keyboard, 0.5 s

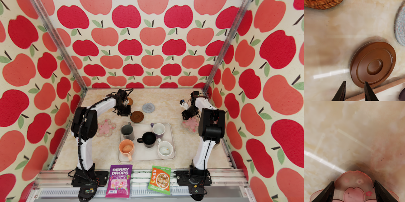R 278 829 529, -10 99 13, 85 2 53, 65. L -170 823 542, 33 94 12, 94 -33 3, 28. Camera 868, 0 77 64, 100 -1 0

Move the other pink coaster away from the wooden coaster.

R> f20 x2 L> x1
